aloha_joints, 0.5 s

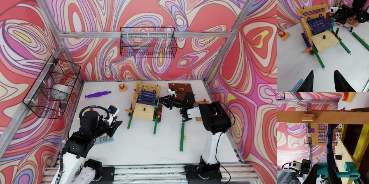R joints 8 119 53 66 -70 90, 412 -90 163, 23 97 0, 1 0 -100, 19. L joints -18 39 45 -40 21 13, 215 171 258, 64 -57 -52, -66 -75 1, 33. Camera -119 63 905, 63 -1 -77, -2 -100 -1
[-0.307, 0.680, 0.792, -0.699, 0.366, 0.230, 0.36, 0.146, 2.080, 0.927, 1.157, -1.216, 1.573, 0.20]

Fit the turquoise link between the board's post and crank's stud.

[-0.307, 0.680, 0.792, -0.699, 0.366, 0.230, 0.37, 0.171, 2.094, 0.937, 1.183, -1.184, 1.588, 0.00]
